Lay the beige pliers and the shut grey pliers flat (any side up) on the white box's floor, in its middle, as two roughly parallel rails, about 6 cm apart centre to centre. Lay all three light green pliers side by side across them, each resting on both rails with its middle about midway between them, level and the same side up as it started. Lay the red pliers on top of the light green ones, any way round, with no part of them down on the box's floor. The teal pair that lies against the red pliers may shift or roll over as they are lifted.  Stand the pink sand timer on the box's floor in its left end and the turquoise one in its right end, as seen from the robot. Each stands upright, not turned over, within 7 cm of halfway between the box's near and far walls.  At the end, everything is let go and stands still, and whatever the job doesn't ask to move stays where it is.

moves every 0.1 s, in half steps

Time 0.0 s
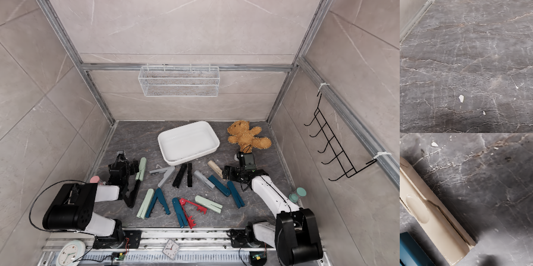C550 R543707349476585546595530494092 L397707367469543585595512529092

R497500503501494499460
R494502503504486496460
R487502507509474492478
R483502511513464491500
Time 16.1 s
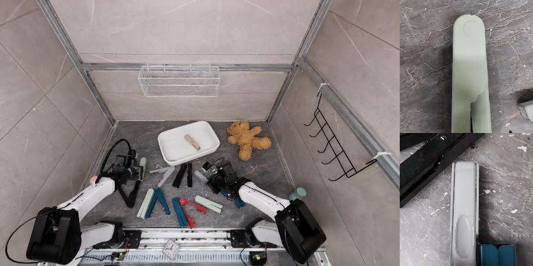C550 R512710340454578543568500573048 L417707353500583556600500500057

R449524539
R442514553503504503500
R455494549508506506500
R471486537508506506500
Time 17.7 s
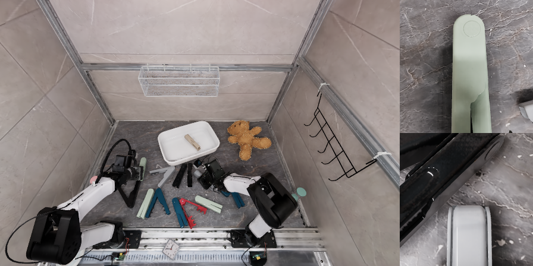C550 R502719349455579542569501572047 L417707353500583556600500500057

R481510515
R490504507
R494500500
hold
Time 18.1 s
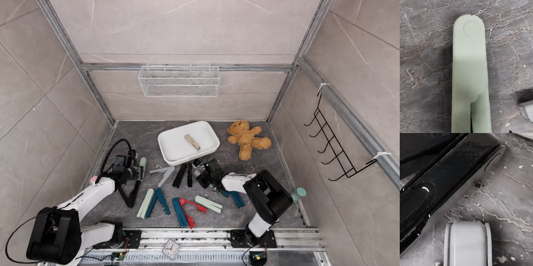C550 R501720351454578543569501572047 L417707353500583556600500500057

hold
R497502497
R497502497501500499469
R500502497501500499469
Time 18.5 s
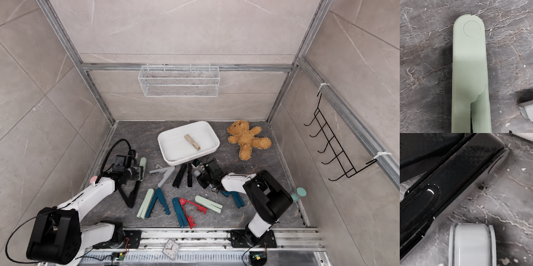C550 R500720351454578543569501572029 L417707353500583556600500500057

R501502499500500500483
R503504497500500500490
R503504497500500500490
R503504497499500499490
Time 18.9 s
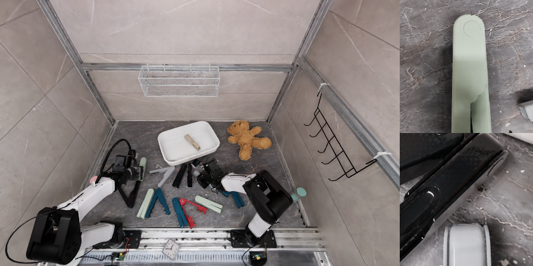C550 R500720351454577544569500572026 L417707353500583556600500500057

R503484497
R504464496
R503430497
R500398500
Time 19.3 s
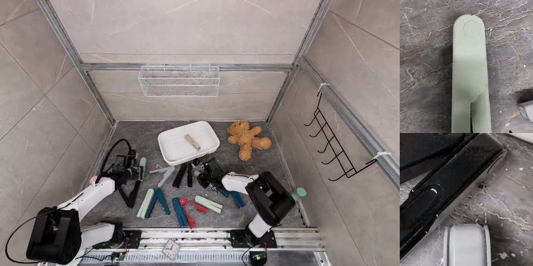C550 R500716351455578543569500572026 L417707353500583556600500500057

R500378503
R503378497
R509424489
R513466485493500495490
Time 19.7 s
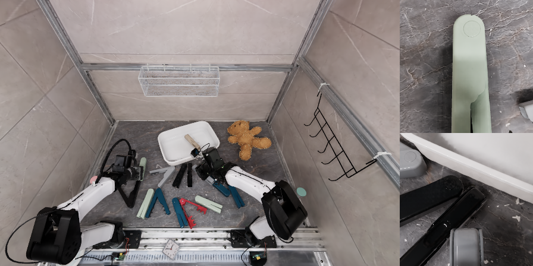C550 R498699353452575546569500572020 L417707353500583556600500500057

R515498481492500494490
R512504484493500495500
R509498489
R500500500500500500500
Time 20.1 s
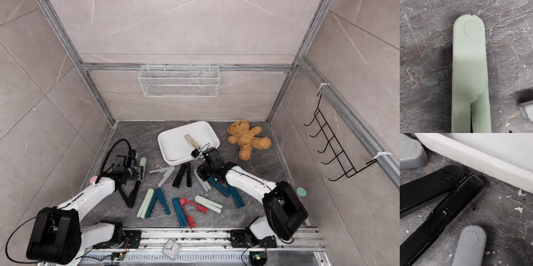C550 R499700352454578543569500572015 L417707353500583556600500500057

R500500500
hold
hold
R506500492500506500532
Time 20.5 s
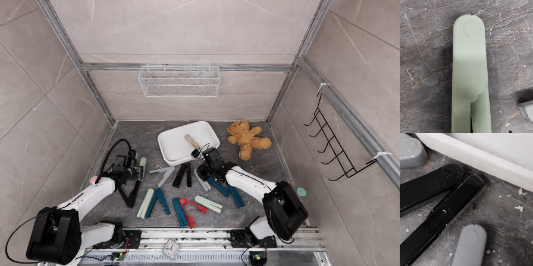C550 R499700352454578543569501572022 L417707353500583556600500500057

R514504482500512500532
R521506470500520500518
R524506464501524501500
R525504469501526501500
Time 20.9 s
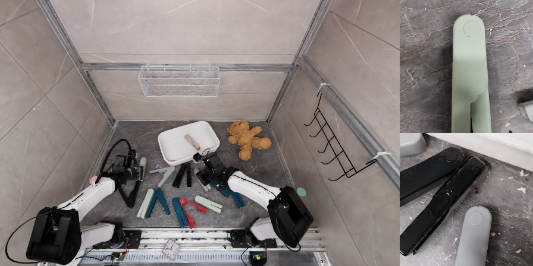C550 R502701347457578545573501568046 L417707353500583556600500500057

R527506473504528502500
R520522487504526502500
R513540496504522502500
R501554513504516502500
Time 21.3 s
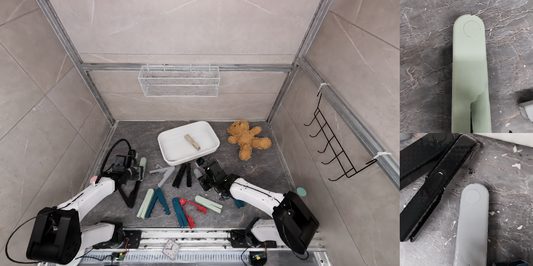C550 R505705343463578550581500559046 L417707353500583556600500500057

R490564525504510502500
R480564535503506503500
R474558540504504504500
R473544544507504505500
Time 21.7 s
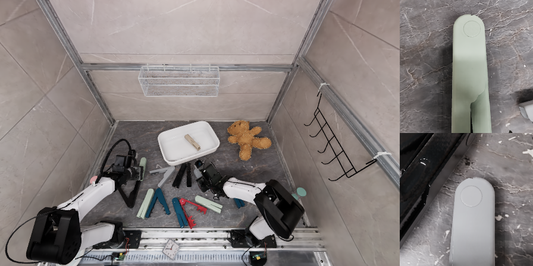C550 R503716345466580549582500557046 L417707353500583556600500500057

R473536544508502506500
R480520532507502505500
R491514519
R498508510
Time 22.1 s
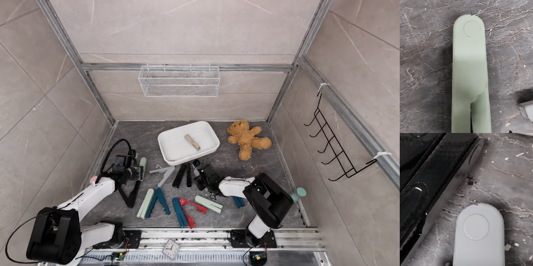C550 R499719349464577552582500557046 L417707353500583556600500500057

R501506507
R501506507
R501506507
R503506506
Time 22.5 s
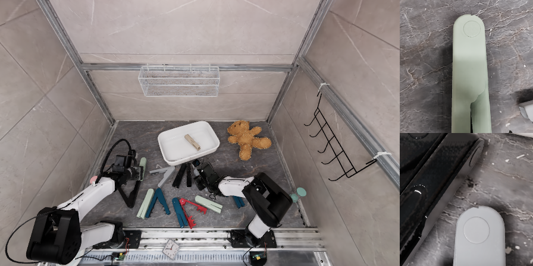C550 R499720350463577553582500557046 L417707353500583556600500500057

R504504504
R504504502499502499470
R503504500499500499470
R501502499499500499483
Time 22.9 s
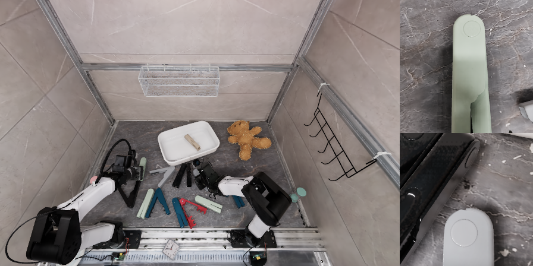C550 R499720351464577553583500556030 L417707353500583556600500500057

R501502499499500499486
R501502499499500499486
R501502499499500499486
R501482499
R501460499
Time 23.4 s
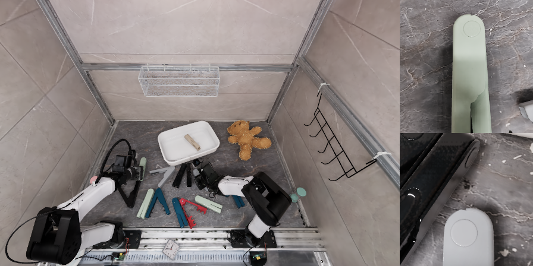C550 R499720351464577553583500556030 L417707353500583556600500500057

R503428497
R501400499
R497376503504500504490
R499372501504500504490
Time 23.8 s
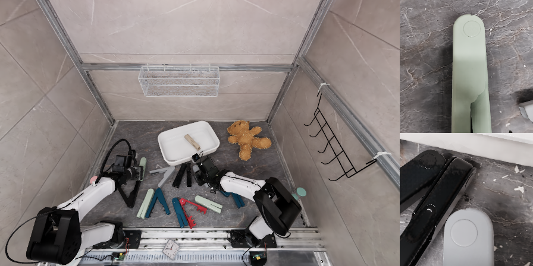C550 R499709351465578552583500556030 L417707353500583556600500500057

R504416496
R509458489
R510488488
R506492492
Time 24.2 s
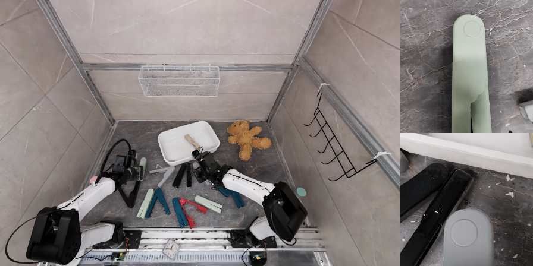C550 R500701350466579551583500556030 L417707353500583556600500500057

R501484499
R497482503505500506490
R497480503505500506490
R497482503505500506490
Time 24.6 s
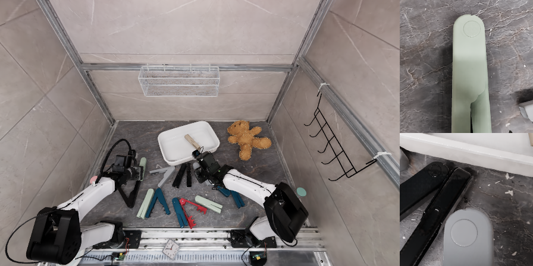C550 R500700350466579551583500556030 L417707353500583556600500500057

R497488503
R497496503
hold
hold
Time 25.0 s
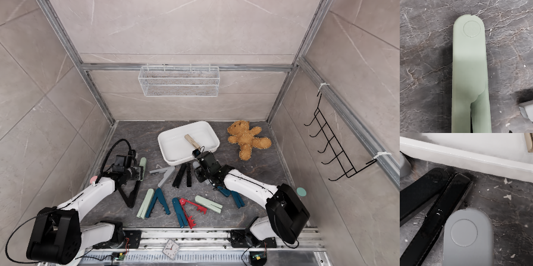C550 R500698351464577552583500556030 L417707353500583556600500500057

hold
R499504499
R500506497
R500506497
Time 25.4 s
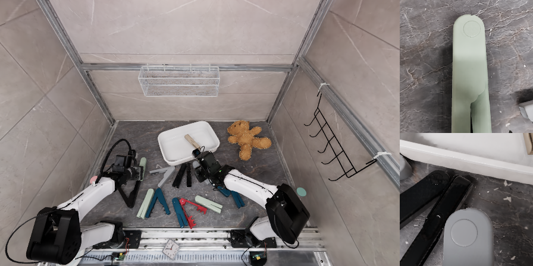C550 R499698351464577553583500556030 L417707353500583556600500500057

R501506499
hold
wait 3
R491502519501498499490 L500514508
R483500540504496502490 L499530517
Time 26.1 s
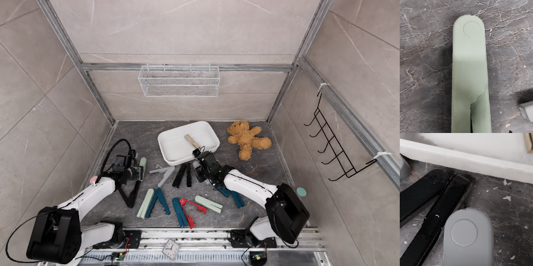C550 R500699351464577552583501556030 L417708353500583556600500500057

R469498567506494503490 L500542527
R455484584510492505490 L500548530
R448472588514490506490 L500544530
R445470588514490506490 L499538525
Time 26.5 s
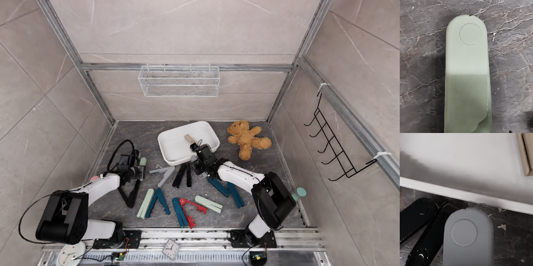C550 R495700363463576553583501556030 L418715358500584555600500500057

R448476588510488505490 L498532524
R451480586508490503490 L498528521
R452484584507490502490 L498520513
R453486581503490500490 L497512506
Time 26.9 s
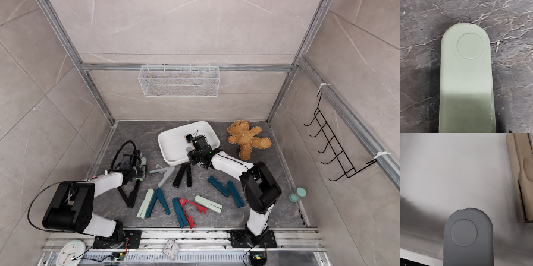C550 R488698376460574555581500558030 L418719361500583556600500500057

R453488579501488499490 L497506500
R456494576499490496490 L497506497
R459500570495490494490 L497510494
R459504568493490493490 L496510493
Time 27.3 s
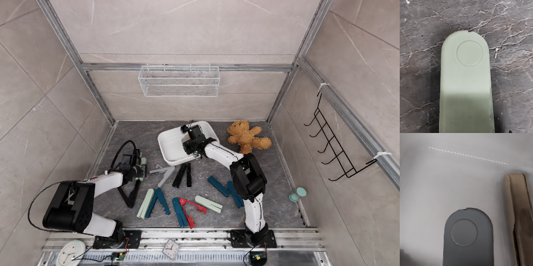C550 R482696389458572555580500560030 L418718362500582557600500500057

R462510568492490491490 L496510493
R465516565488490490490 L497508494
R472518547488490490490 L500504497
R482548530488492490490
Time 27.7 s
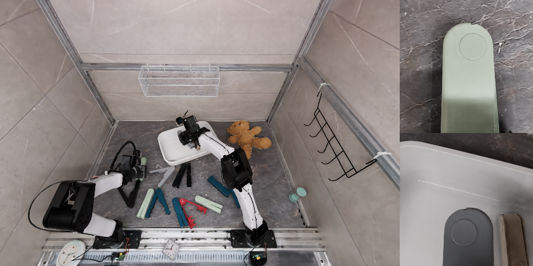C550 R474695403458573553578500563030 L417719361500583556600500500057

R488578514488492490490
R488586511489492491490
R491594508490494493490 L500502500500502500460
R493588510496496496490 L500502500500502500460
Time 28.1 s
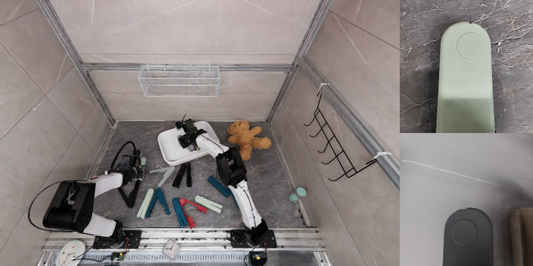C550 R474707404460578548577501564030 L417719361500583556600500500037

R493560510 L500502500500502500479
R493560507 L499502499500500500488
R496564504 L499500499500500500488
R496554504 L499500499500500500488
